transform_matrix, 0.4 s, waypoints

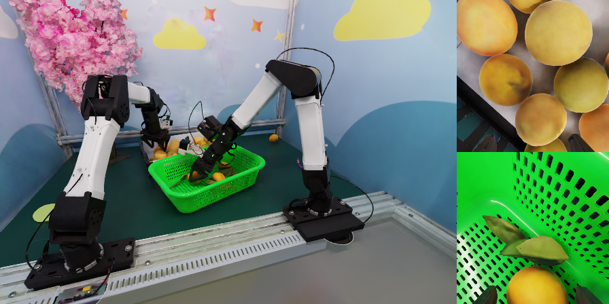R 280 23 41, 27 57 -77, 90 -43 0, 63. L 506 152 76, 28 -5 -96, -58 -80 -13, 62. Camera -402 90 432, 88 -26 -40, -28 -96 0
right matrix: 0.335 0.902 0.273 0.280 0.696 -0.432 0.574 0.023 0.635 -0.002 -0.772 0.041; gripper: 0.063
left matrix: 0.763 -0.583 0.279 0.506 -0.594 -0.802 -0.053 0.152 0.255 -0.125 -0.959 0.076; gripper: 0.062

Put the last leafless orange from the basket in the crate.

right matrix: 0.388 0.883 0.264 0.269 0.697 -0.468 0.543 -0.005 0.603 -0.027 -0.797 0.098; gripper: 0.064
left matrix: 0.745 -0.611 0.268 0.505 -0.615 -0.784 -0.082 0.148 0.260 -0.104 -0.960 0.033; gripper: 0.063
